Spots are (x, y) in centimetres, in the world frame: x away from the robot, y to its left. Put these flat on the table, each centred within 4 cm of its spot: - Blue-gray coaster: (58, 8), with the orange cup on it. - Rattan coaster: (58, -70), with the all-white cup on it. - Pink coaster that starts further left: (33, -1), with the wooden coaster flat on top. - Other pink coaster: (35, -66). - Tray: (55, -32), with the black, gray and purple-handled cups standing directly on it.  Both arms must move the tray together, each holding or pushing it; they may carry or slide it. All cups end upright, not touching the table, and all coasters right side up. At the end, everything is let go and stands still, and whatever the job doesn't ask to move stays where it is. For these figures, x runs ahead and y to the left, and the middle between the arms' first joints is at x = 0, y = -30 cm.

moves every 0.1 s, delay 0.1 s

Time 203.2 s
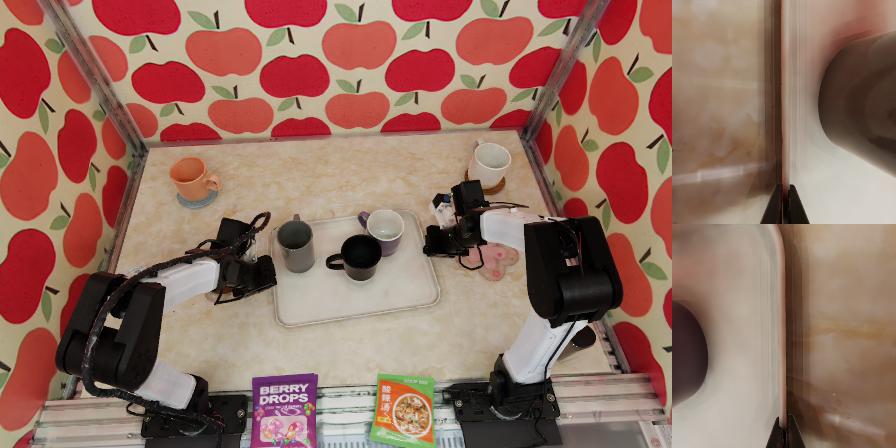C557 R549723377460588526592538511004 L460722358540588527589456513004

R490468559515502505497 L509470558514502492497
R490468560515502506497 L508469560513502492497
R489467570515503506497 L507469571514503492497
R490467562516502505497 L508470561514502492497
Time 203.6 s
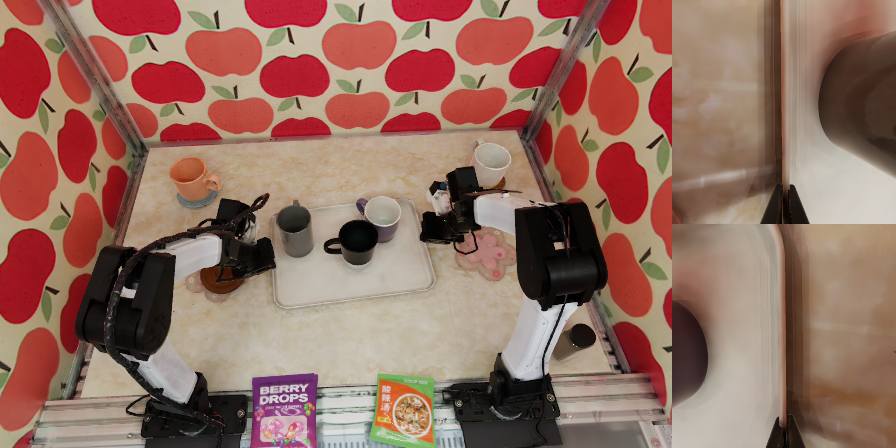C557 R548723386461588527592538509003 L459722369540588526589456511004

R490465561516502505497 L508469559514502492497
R490465561515502505497 L507468560513502492497
R490464569515503505497 L506467569513502492497
R490464561516502505497 L507468560514502491497
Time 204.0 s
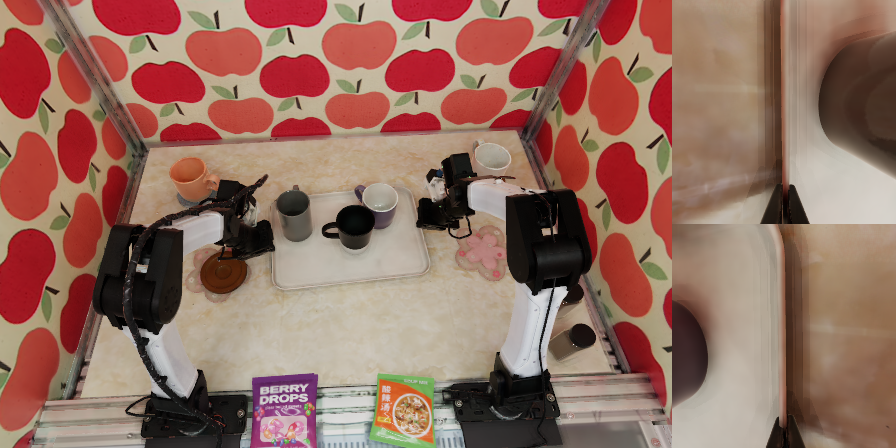C557 R547723398461588528592538508003 L457722383541588525589456509004

R490463559516502505497 L507467558514502491497
R490463560515502505497 L506466559513502491497
R490462569516503506497 L505465568513502492497
R490462560517502506497 L506465558514502492497
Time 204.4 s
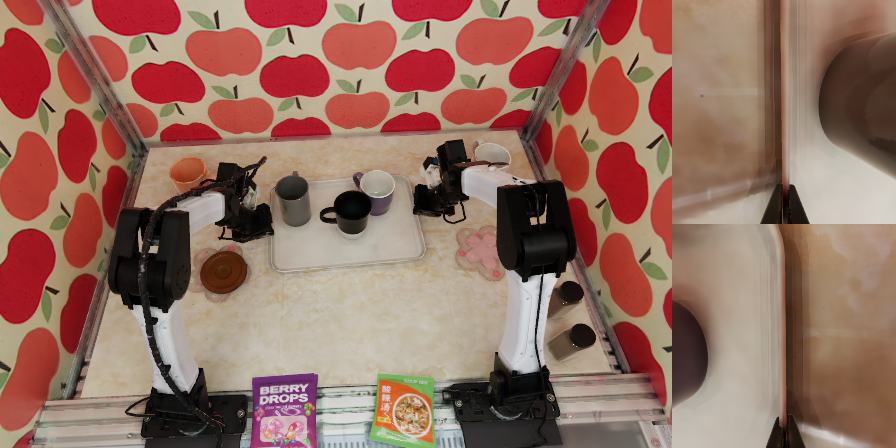C557 R546722406462588528592538506003 L456722393541588524589456507004

R492462545516502505497 L508466541513501492497
R492462546515502505497 L508465542512501491497
R491461558515502505497 L506465555512502491497
R491459560517502505497 L506464556514501491497
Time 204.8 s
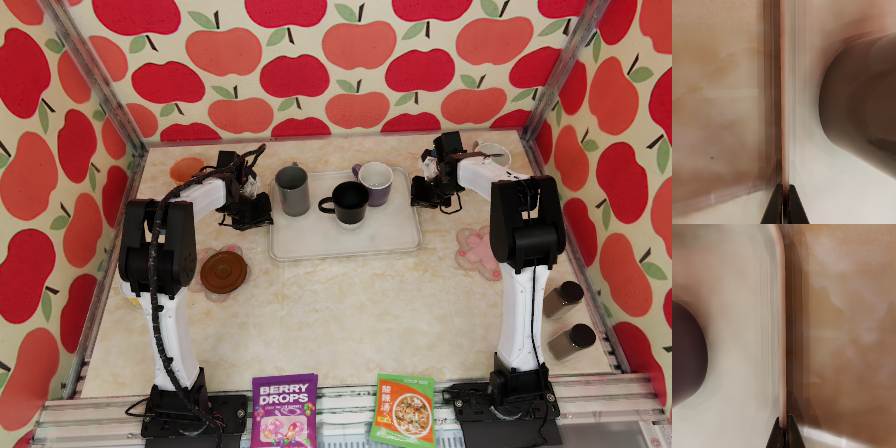C557 R546722412462588528592538505003 L455722400541588523590456506004

R491460554518502505497 L507464549515501491497
R491459548516502505497 L507463544513501491497
R491459555516502505497 L506463552513502491497
R492468553514503504497 L505471550511501492497
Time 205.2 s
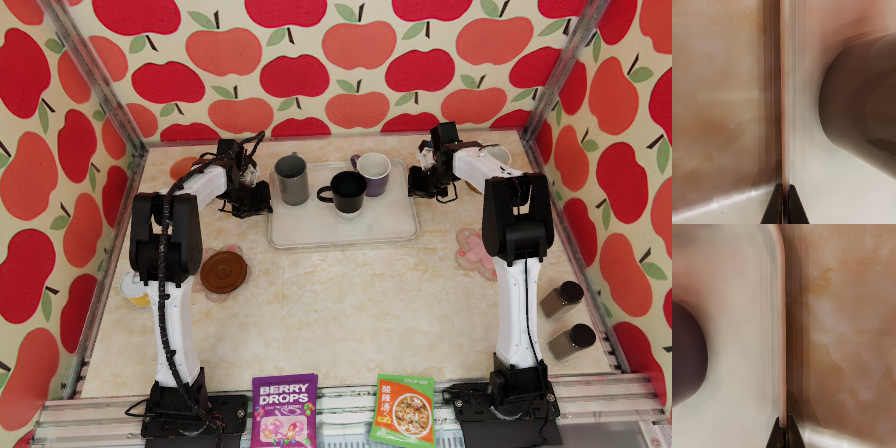C557 R545722419463588529593538504004 L454722408542588523590456505004

R494476542512502504497 L504478539509500493497
R495477531510502504497 L505479525508500493497
R496480524509502503497 L505483518506499494497
R497484520508502502497 L505486514505499494497
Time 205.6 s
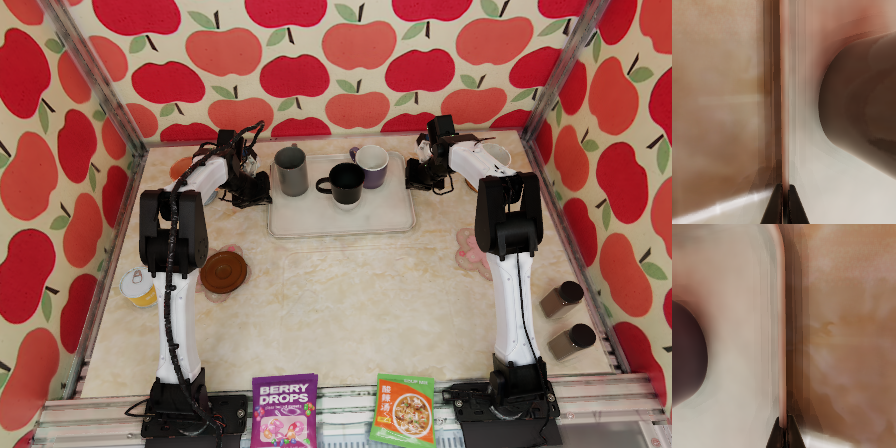C557 R544723424463588530592538503003 L454722413542588523590456504004

R498487517507502502497 L504488512505499494497
R498489516506502502497 L504491511504499494497
R499491514505502502497 L503493510503499495497
R499494513504502501497 L503495508503499495497
R500496511504502501497 L503497507502499495497
R500498510503502501497 L503499506501499495497
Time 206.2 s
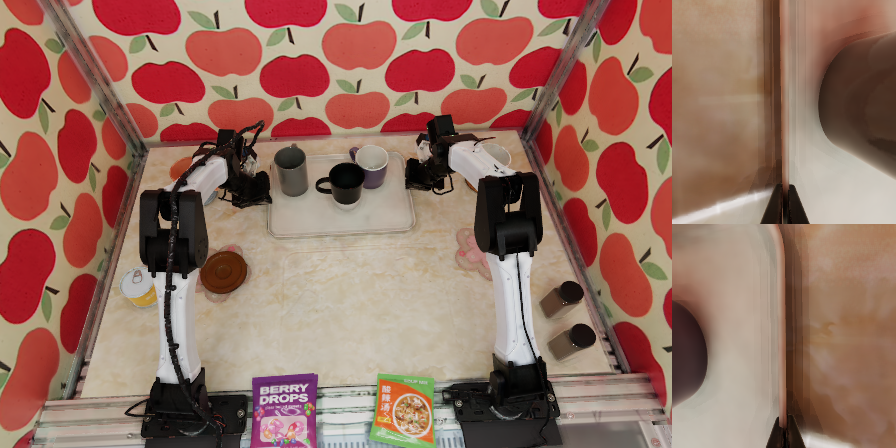C557 R544723423463588529592538503003 L454722413542588523590457504004

R500497510503502501497 L503499505501499495497
R500497510503502501497 L503499505501499495497
R500497510503502501497 L503499505501499495497
R500497510503503501497 L503499505501499495497
R500497510503502501497 L503499505501499495497
R500497510503502501497 L503499505501499495497
R500497510503502501497 L503499505501499495497
R500497510503502501497 L503499505501499495497
R500497510503502501497 L503499505501499496497
R500497510503502501497 L503499505501498497497
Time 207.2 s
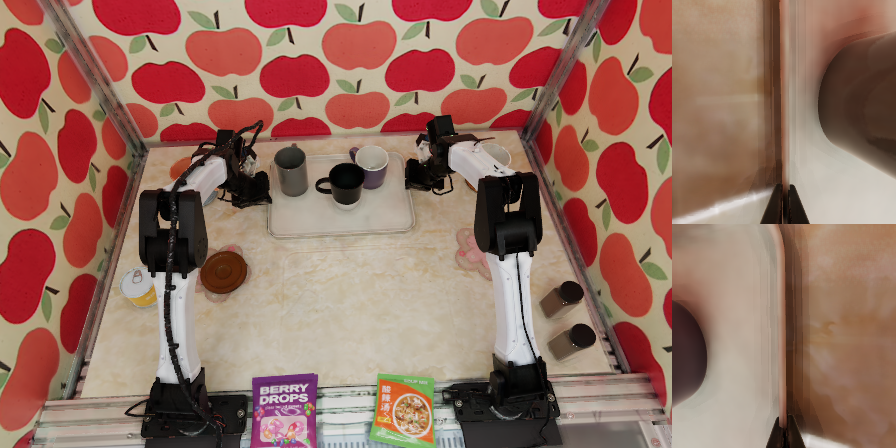C557 R544723424463588529592538503003 L454722413544587523589454504004

R500497509503502501497 L503499505
R500497508503502501497 L503499504
R500497508503502501497 L503499504
R500497508503502501497 L503499504
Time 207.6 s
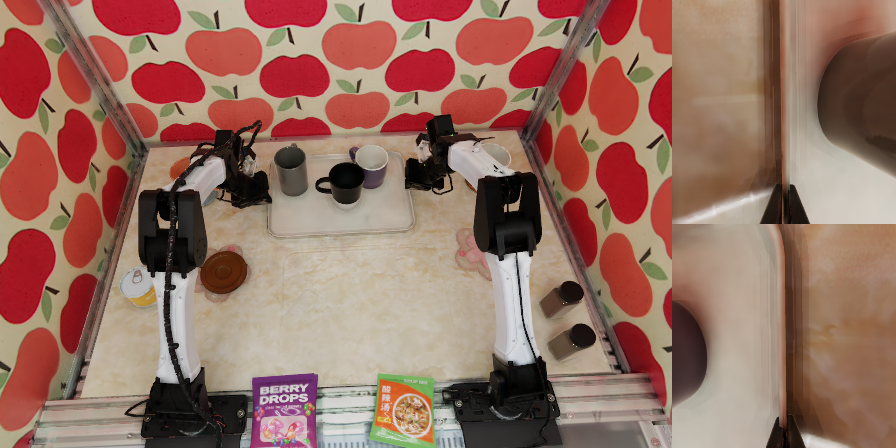C557 R544723424463588529592538503003 L454722413544587523588454504004

R500497508503502501497 L503499504
R499497508503502501497 L503499504
R499497507503502501497 L503499504
R499497508503502501497 L503499504
R500497508503502501497 L503499504
R500497508503502501497 L503499504
R499497507503502501497 L503499504
R499497507503502501497 L502499503
R499497507503502501497 L502499503
R500497507503502501497 L502499503
R500497507503502501497 L503499503
R500497507503502501537 L502499503501499500537
R499497506503502501537 L502499503501499500537
R500498504502500500524 L500500500501502502524
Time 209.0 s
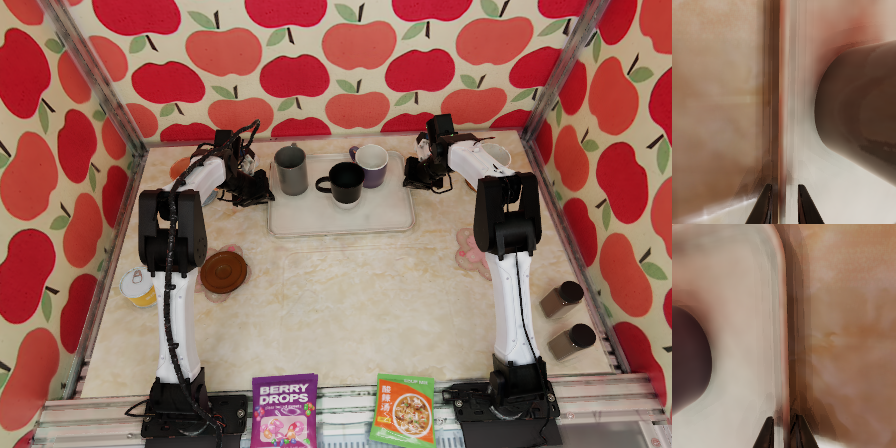C557 R543722427461586533591541501038 L456721416549583526585447507039

R502504496499498498500 L494506494500503507500
R502504495499497497500 L493507492499504509500
R502504495499496497500 L492506491499504509500
R505496492499496497500 L488498488499505510500
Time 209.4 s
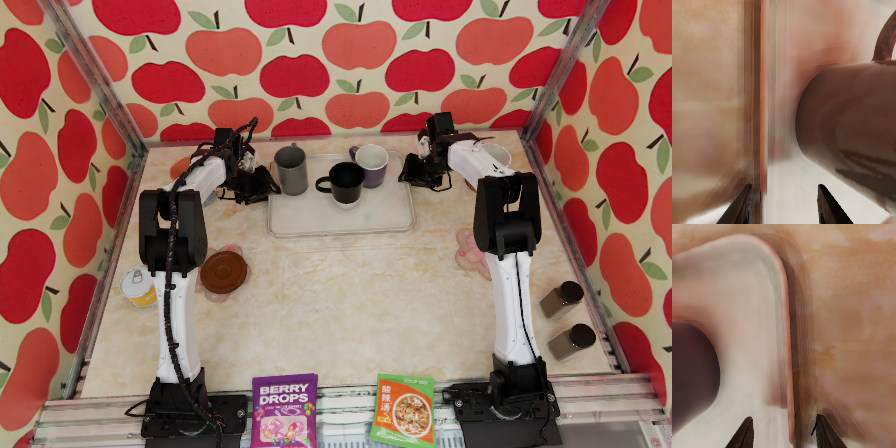C557 R543722427462586534591541499039 L456720417551582528583445508040

R508487489500496497500 L483489485499505510500
R510475481500496497500 L479475477500505512500
R514463473501496496500 L475462469502504514500
R514457462503496492500 L479456460507504518500
